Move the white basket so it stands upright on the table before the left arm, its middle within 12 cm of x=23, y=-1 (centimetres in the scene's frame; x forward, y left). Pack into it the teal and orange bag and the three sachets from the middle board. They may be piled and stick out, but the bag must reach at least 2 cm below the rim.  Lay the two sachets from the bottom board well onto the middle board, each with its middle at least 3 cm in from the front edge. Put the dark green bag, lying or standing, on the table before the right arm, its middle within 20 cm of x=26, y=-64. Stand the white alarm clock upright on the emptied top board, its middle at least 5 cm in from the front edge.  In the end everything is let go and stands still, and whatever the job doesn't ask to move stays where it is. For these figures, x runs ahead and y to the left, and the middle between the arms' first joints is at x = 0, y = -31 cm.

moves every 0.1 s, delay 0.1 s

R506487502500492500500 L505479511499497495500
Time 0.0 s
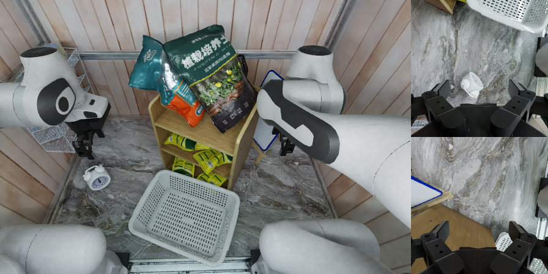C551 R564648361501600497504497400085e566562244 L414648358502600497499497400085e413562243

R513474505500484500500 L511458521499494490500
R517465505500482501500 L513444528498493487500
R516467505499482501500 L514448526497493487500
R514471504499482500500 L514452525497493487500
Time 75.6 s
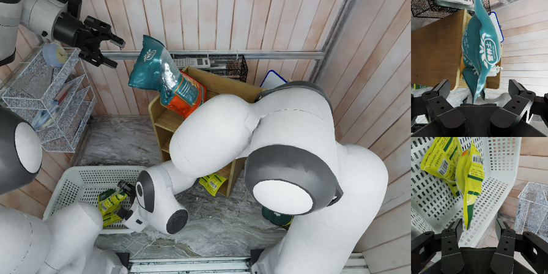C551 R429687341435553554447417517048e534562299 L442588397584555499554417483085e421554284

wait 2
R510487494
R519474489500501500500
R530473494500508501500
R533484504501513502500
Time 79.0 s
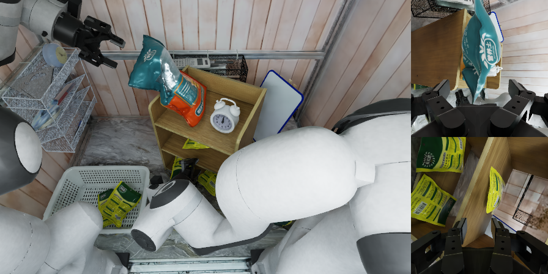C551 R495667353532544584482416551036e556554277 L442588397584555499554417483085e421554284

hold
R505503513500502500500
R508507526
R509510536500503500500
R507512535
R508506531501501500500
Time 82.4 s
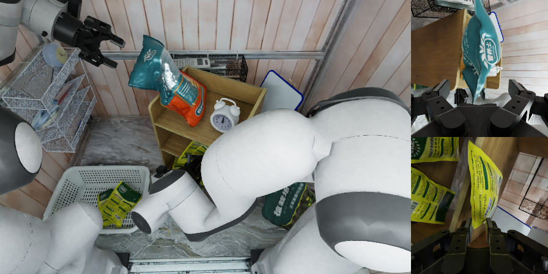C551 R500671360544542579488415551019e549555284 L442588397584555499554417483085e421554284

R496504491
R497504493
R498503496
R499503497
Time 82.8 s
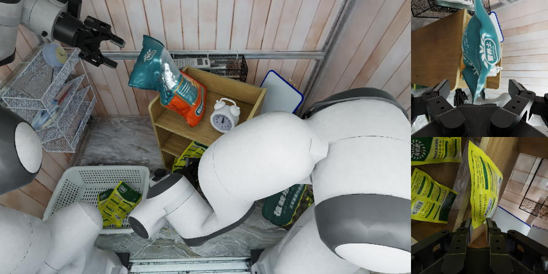C551 R499671357544542579489415551019e549556284 L442588397584555499554417483085e421554284

R499503498
R499503498
R499503498
R499503498
R500503498
R500503498
R494504500506499504525
R488505502513497507525
R486504507515496506525
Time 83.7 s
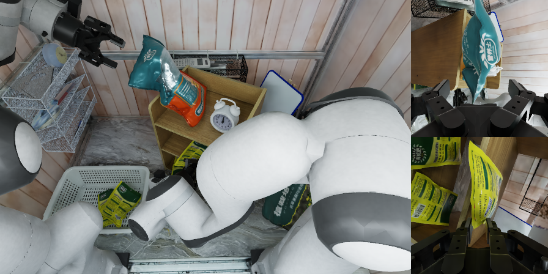C551 R498672357542539582491412547024e547556285 L442588397584555499554417483085e421554284

R490502512512497505516
R492500515510498505507
R494501514509498504500
R496500508505499502470
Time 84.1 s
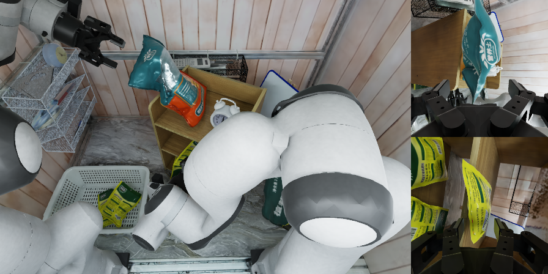C551 R494674360536528589496405531044e541558290 L442588397584555499554417483085e421554284

R498497505502499501470
R500494502502500500460
R501495502503500499469
R501495502505500498476
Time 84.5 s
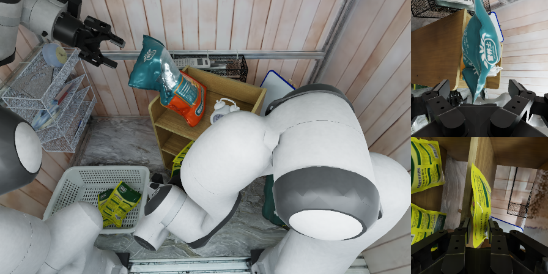C551 R493674362535526590497404528023e539559292 L442588397584555499554417483085e421554284

R499494502506499499476
R499492502507500499476
R499491502507500498490
R497491497505500498490
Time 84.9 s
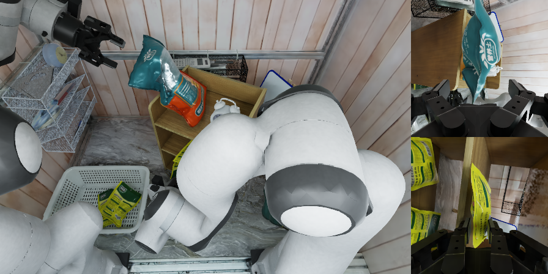C551 R493672362535519592495403522024e536560293 L442588397584555499554417483085e421554284

R495492494503500499490
R495492493
R497492495503500500490
R498494496
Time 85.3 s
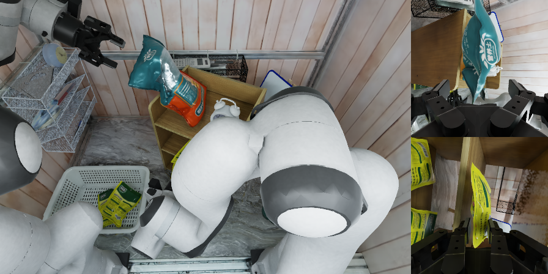C551 R491670359536515592493402519024e534561293 L442588397584555499554417483085e421554284

R498494495
R497494495502500500490
R497493496
R499495499
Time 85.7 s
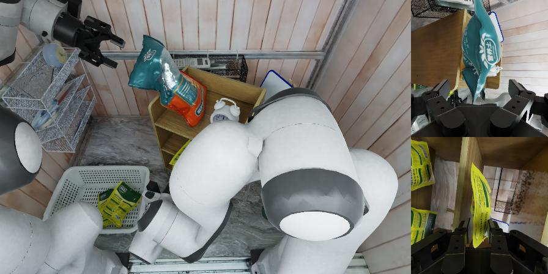C551 R490669357535514593493402517024e534561292 L442588397584555499554417483085e421554284

R500497501
R500496502
R500496502
R500496502
R501497502
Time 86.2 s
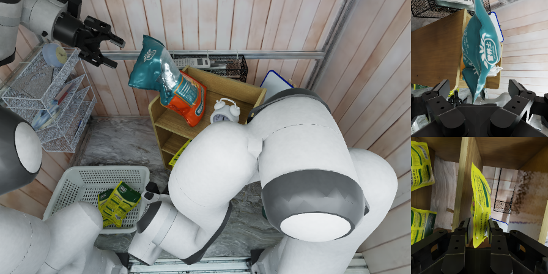C551 R490669356535513593493402517023e534561292 L442588397584555499554417483085e421554284

R500498501
hold
hold
hold
hold
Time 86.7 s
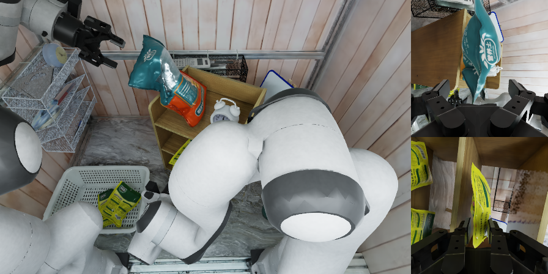C551 R490668356535513593493402516023e534561292 L442588397584555499554417483085e421554284

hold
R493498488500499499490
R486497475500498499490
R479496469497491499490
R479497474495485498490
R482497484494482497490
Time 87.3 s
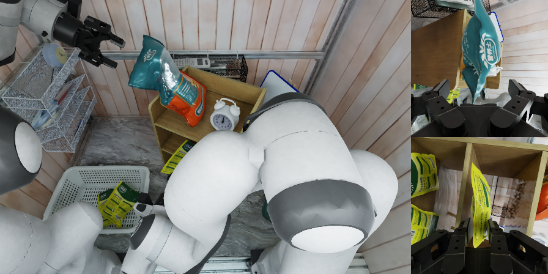C551 R483667347527514595490402518021e535560288 L442588397584555499554417483085e421554284

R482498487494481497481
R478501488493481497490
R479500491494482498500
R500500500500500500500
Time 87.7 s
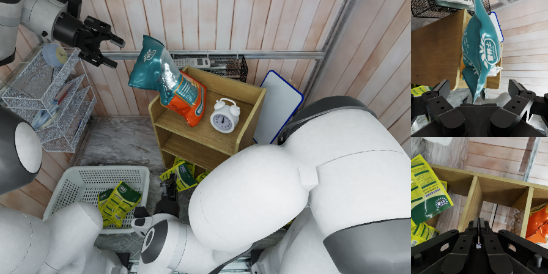C551 R474666341500522598480404521001e545556280 L442588397584555499554417483085e421554284

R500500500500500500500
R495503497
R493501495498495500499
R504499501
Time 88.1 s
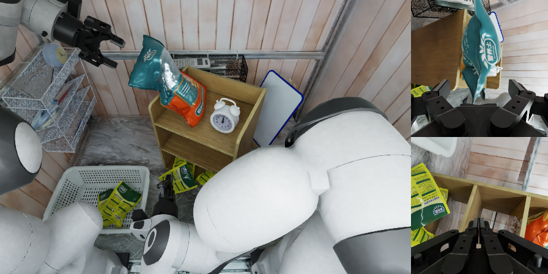C551 R472665341497522598479404521001e547556279 L442588397584555499554417483085e421554284

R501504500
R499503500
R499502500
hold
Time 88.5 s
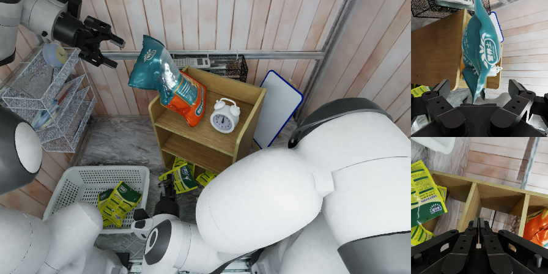C551 R473665341497522598479404521001e548556278 L442588397584555499554417483085e421554284

hold
hold
R500506500500498493499
R499512500500495485499
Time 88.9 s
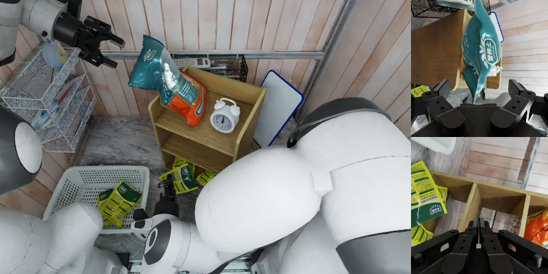C551 R473666341497522597477405521001e547556279 L442588397584555499554417483085e421554284

R498515501500494482499
R497513502500494483499
R497511502501494483499
R497512501501494483499
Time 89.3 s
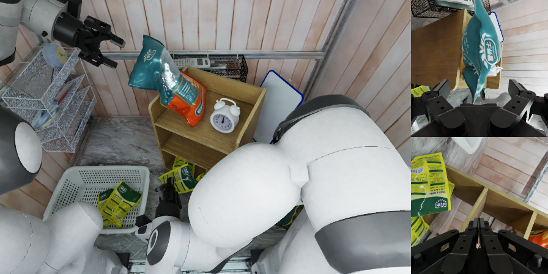C551 R472672341494523597452414518001e543557282 L442588397584555499554417483085e421554284

R498513501501494483499
R497513501500494482499
R499513503501494482514
R500514503501493483500
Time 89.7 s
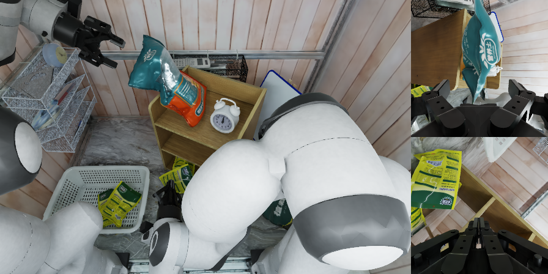C551 R472677341492525597430430512003e538559286 L442588397584555499554417483085e421554284

R502515504501492484506
R505515505501491484500
R508516507502490485507
R510518508502489486512
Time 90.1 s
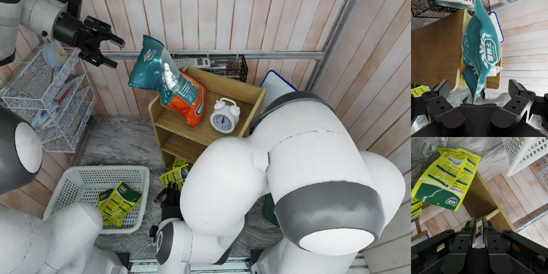C551 R473684343486526596414449501011e535560289 L442588397584555499554417483085e421554284

R514519510502487487528
R517519512502486488519
R519518512502486490540
R517516511502488492532
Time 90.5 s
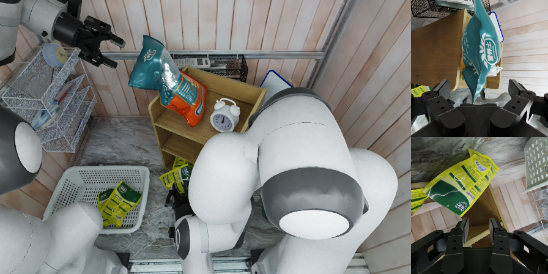C551 R480692346473527593407466483036e534561293 L442588397584555499554417483085e421554284

R512511509502490494523
R507505505501495497514
R505505504501496498527
R504505503501495497521
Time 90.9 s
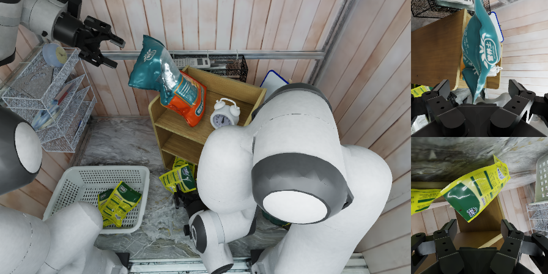C551 R484696349465527590408473472065e534562297 L442588397584555499554417483085e421554284

R508507505501494497518
R507505505501496498509
R504503503501496498500
R504504502501497498500
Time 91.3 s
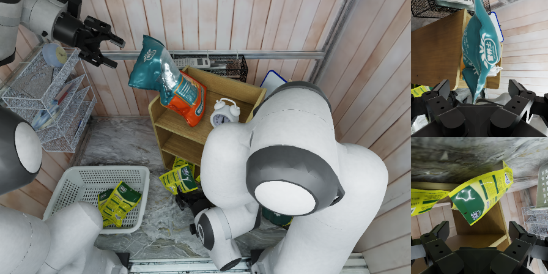C551 R487698351460528587409477466085e533563299 L442588397584555499554417483085e421554284

R506503503501497498500
R505504504501497498500
R504503503
R503501502
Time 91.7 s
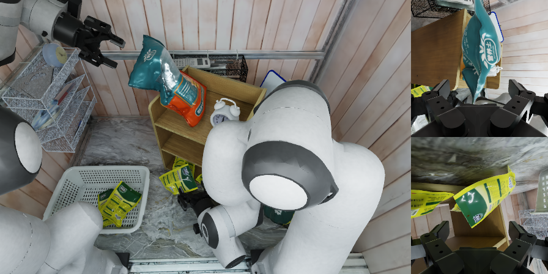C551 R488700352457528586410480462085e533563301 L442588397584555499554417483085e421554284

hold
hold
hold
R497502507
R492505515
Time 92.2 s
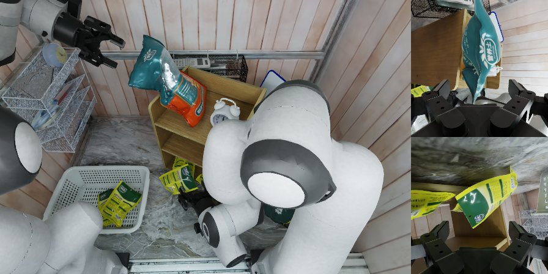C551 R488700352457528586410480462085e533564302 L442588397584555499554417483085e421554284

R489509522501500501500
R489510522
R491508519
R490505517
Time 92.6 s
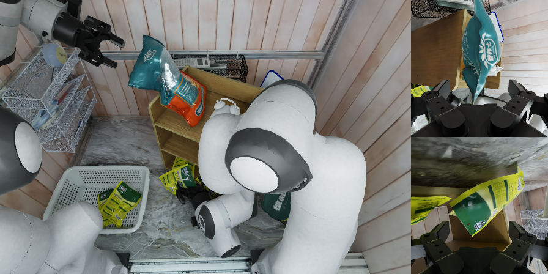C551 R485703360457527586410479461085e530567308 L442588397584555499554417483085e421554284

R490505517
R491506517
R487504509498500501500
R483500501496500502500
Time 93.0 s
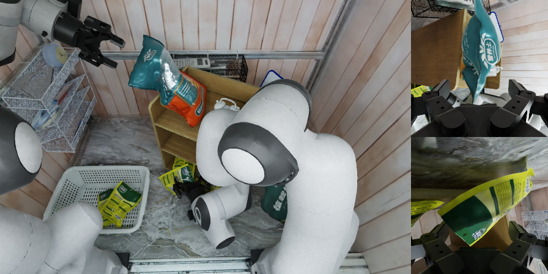C551 R481705366457527586410479462085e529570312 L442588397584555499554417483085e421554284

R480498495496500502500
R482497496496501502500
R486496488495501502500
R489494479495500502500
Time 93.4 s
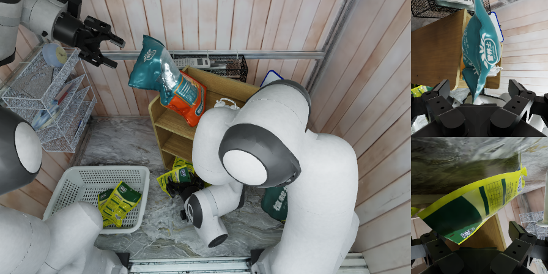C551 R474705365456531584411474463085e529569310 L442588397584555499554417483085e421554284

R491490473495500503490
R492491473495500503490
R491492475495500502484
R491492476496500503491
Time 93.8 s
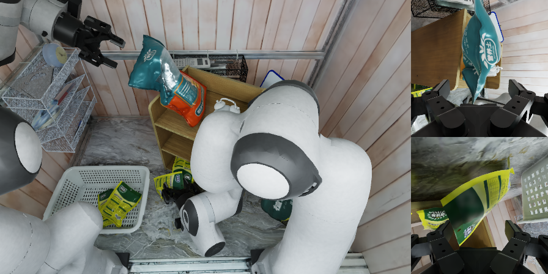C551 R471702354455536582412468465073e531566305 L442588397584555499554417483085e421554284

R494495484498500502494
R495499493499500500492
R495503499500501500492
R492504497500501500480
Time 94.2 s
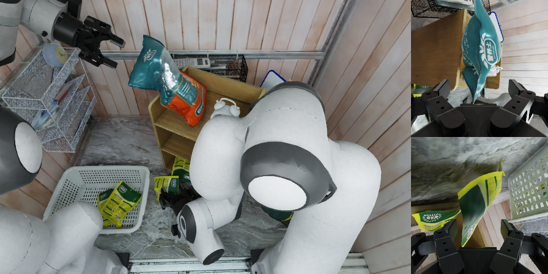C551 R469701349454537580413465466060e532564301 L442588397584555499554417483085e421554284

R491505495500500500486
R494501496500500500474
R498498500500500500484e499499494
R499496500500500500460
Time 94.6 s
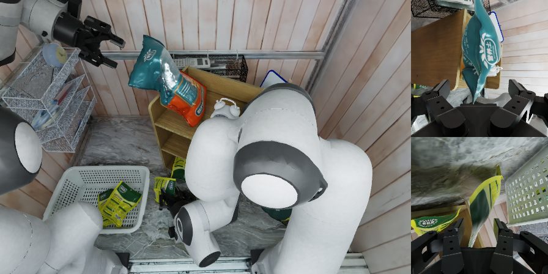C551 R466703348454537581413465466039e530565302 L442588397584555499554417483085e421554284

R498495499500500500466
R500494500500501500475
R503495502500501499483
R502488501500500499484
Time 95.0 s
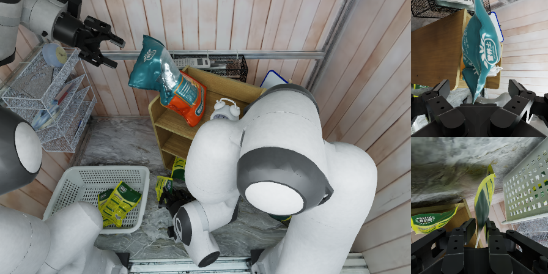C551 R466701347454537581413464466016e531564299 L442588397584555499554417483085e421554284

R501481501500500499484
R500484500500501500484
R499494499
R499501499
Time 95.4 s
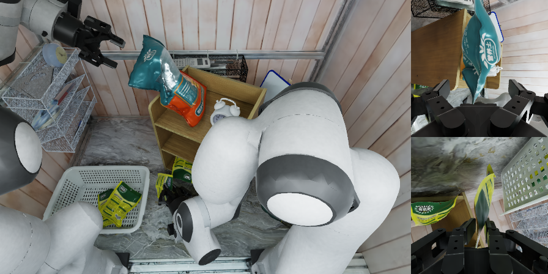C551 R466696348454537581413465467016e536561296 L442588397584555499554417483085e421554284

hold
R498497501
R498497501
hold
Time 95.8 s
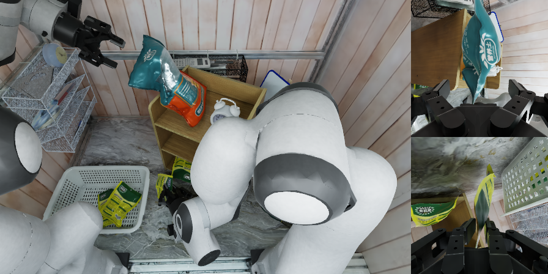C551 R466696348454537581413465467016e535561296 L442588397584555499554417483085e421554284

hold
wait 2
R512484497495500503490
R524469495491501507490
R533456494489501509490
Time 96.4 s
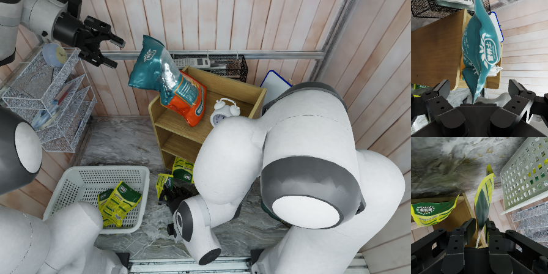C551 R468693347454539579413460469016e540560292 L442588397584555499554417483085e421554284

R532459494489501509490
R525464493487501509490
R522462494486502510490
R508467493485502511490
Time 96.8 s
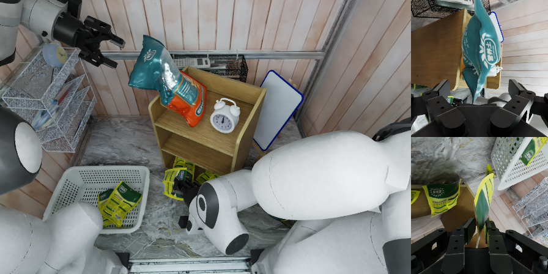C551 R480676344450546573420444480016e567555271 L442588397584555499554417483085e421554284

R497474493485502511490
R480486493485502511490
R471491493485502511490
R465497493487501509490
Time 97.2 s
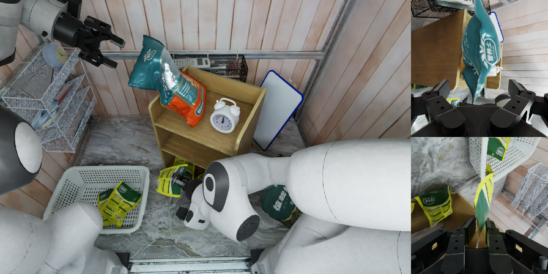C551 R477666341444552564430429497016e578556265 L442588397584555499554417483085e421554284

R464501495488501508490e474493524
R464503496489502508490
R464504496490501507490
R464507498492501506490
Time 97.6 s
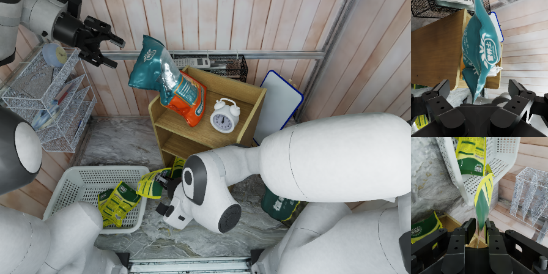C551 R463666338439556557439421512015e569554274 L442588397584555499554417483085e421554284

R465509500492501506490
R465512501494501505490
R466514501495500504490
R468517504497500503490
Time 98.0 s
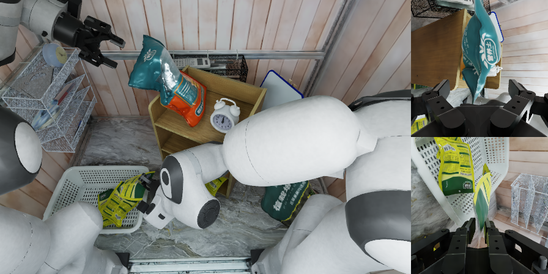C551 R448669337436556552446419521014e557554283 L442588397584555499554417483085e421554284

R469519504498500501490
R469520506498500501487
R470520505499500501488
R482512504500500501488
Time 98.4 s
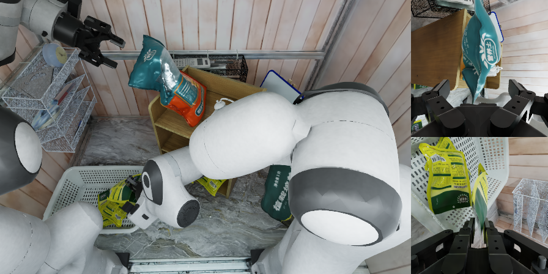C551 R436677339435556550448418524012e544557290 L442588397584555499554417483085e421554284

R486511503
R486509502
R482512504
R487512503499500500490
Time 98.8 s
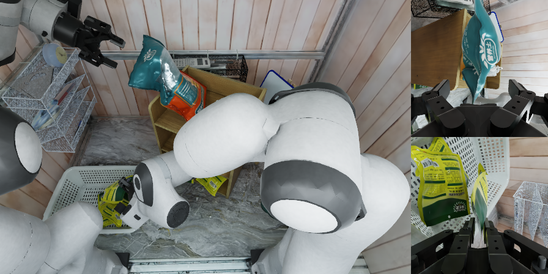C551 R429681340434556550448418524012e537560294 L442588397584555499554417483085e421554284

R494509503
R497508502
R497510502
R496509501
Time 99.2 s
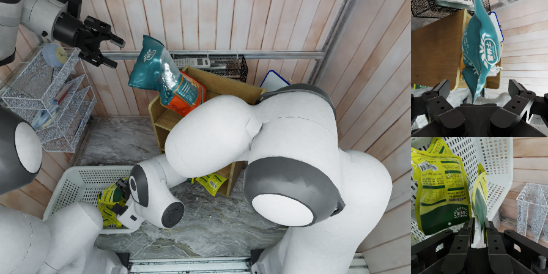C551 R426685340434556550448418524012e533562296 L442588397584555499554417483085e421554284

R496507501
R497507501
R498507502
R499505501
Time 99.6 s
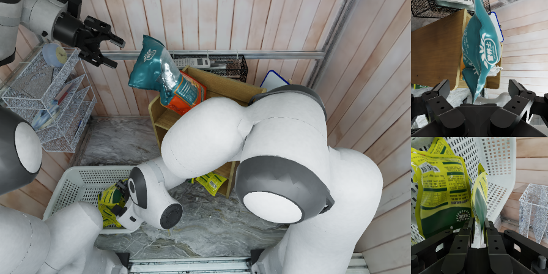C551 R425688340434556550448418524012e530564297 L442588397584555499554417483085e421554284

R499502501
R499500500500500500536
R499499501500500500536
R500500501500500500534
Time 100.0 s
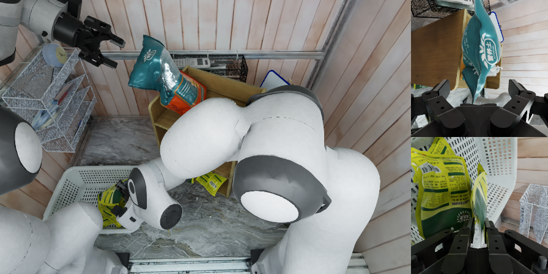C551 R425688341434556550448418524019e530564298 L442588397584555499554417483085e421554284

R501501501500500500525
R502502501500500500516
R501502501500500500507
hold
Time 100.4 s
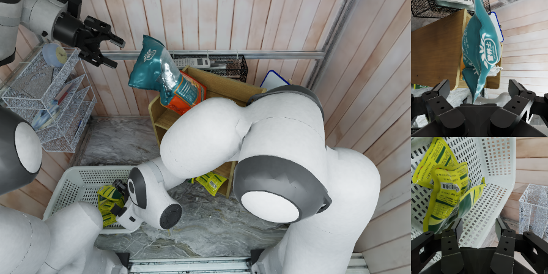C551 R425688341434556550449418524048e530564298 L442588397584555499554417483085e421554284

hold
hold
hold
hold
